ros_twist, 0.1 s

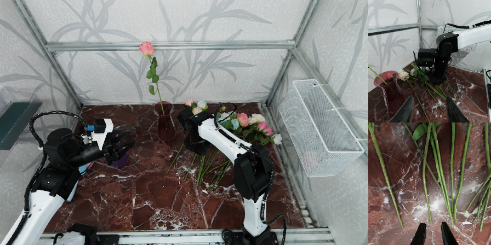R 339 -112 117, 12 -5 -99, -53 -84 -2, 21. L 253 122 353, 48 -87 -9, -88 -48 1, 42. Camera -114 -51 882, 63 -1 -78, -2 -100 0

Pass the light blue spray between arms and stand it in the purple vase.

right_twist: {linear: {x: 0.053, y: -0.078, z: -0.067}, angular: {x: 0.42, y: -0.38, z: -0.27}}
right_gripper: {position: 0.021}
left_twist: {linear: {x: 0.000, y: 0.000, z: 0.000}, angular: {x: 0.00, y: 0.00, z: 0.00}}
left_gripper: {position: 0.042}
